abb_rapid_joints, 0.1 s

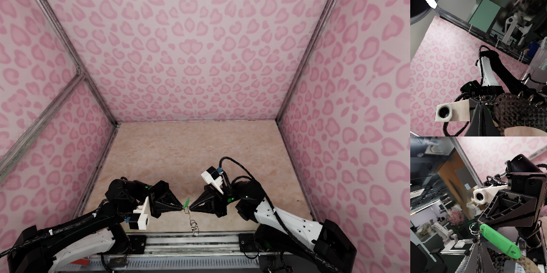R joints 48 55 24 61 -63 60, 53 -26 330, -39 89 22, 72 45 -53, 1. L joints -48 55 28 55 64 38, 51 20 343, -41 -89 21, -49 2 -87, 1. Camera -118 -65 885, 64 0 -77, -1 -100 -1
T_ROB_R: MoveAbsJ [47.5,55.2,24.5,60.6,-62.9,60.0], vmax, fine, tool0;
T_ROB_R: g_MoveTo 1.5;
T_ROB_L: MoveAbsJ [-48.3,54.9,27.8,55.3,63.7,37.5], vmax, fine, tool0;
T_ROB_L: g_MoveTo 1.4;

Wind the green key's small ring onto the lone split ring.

T_ROB_R: MoveAbsJ [47.5,55.4,24.5,61.9,-63.0,60.0], vmax, fine, tool0;
T_ROB_R: g_MoveTo 0.0;
T_ROB_L: MoveAbsJ [-48.3,54.3,27.6,54.6,62.5,37.7], vmax, fine, tool0;
T_ROB_L: g_MoveTo 0.0;
